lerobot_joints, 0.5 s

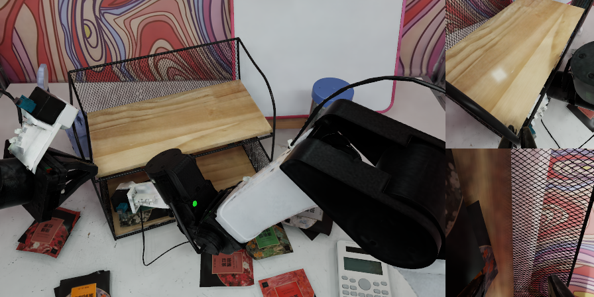R joints 54 130 69 33 31 -75, 396 94 52, 87 31 -38, 36 13 93, 51. L joints -6 51 33 -18 30 21, 276 188 188, 64 -58 -51, -67 -75 1, 4. Camera -65 -5 572, 70 1 -71, -1 -100 -2
{"right_j1.pos": 54.2, "right_j2.pos": 129.9, "right_j3.pos": 69.5, "right_j4.pos": 33.2, "right_j5.pos": 31.2, "right_j6.pos": -74.9, "right_grip.pos": 55, "left_j1.pos": -5.7, "left_j2.pos": 51.4, "left_j3.pos": 33.2, "left_j4.pos": -18.0, "left_j5.pos": 30.5, "left_j6.pos": 20.9, "left_grip.pos": 4}

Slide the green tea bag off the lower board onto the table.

{"right_j1.pos": 55.6, "right_j2.pos": 126.6, "right_j3.pos": 66.1, "right_j4.pos": 30.3, "right_j5.pos": 31.3, "right_j6.pos": -73.6, "right_grip.pos": 55, "left_j1.pos": -5.7, "left_j2.pos": 51.4, "left_j3.pos": 33.2, "left_j4.pos": -18.0, "left_j5.pos": 30.5, "left_j6.pos": 21.0, "left_grip.pos": 1}
